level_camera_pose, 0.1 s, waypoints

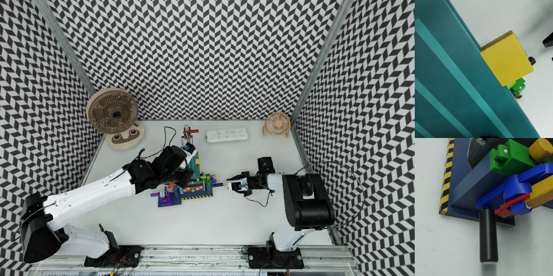R 95 809 393, -85 50 18, -10 -49 86, 33. L -77 663 373, 42 77 49, 81 -8 -58, 0. Camera 871, -1 77 64, 100 1 0
R524702348415550518490451586033 L481666343542577549581492442000

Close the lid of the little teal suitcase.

R524702348415550518489450586032 L483665347544573552582491443000
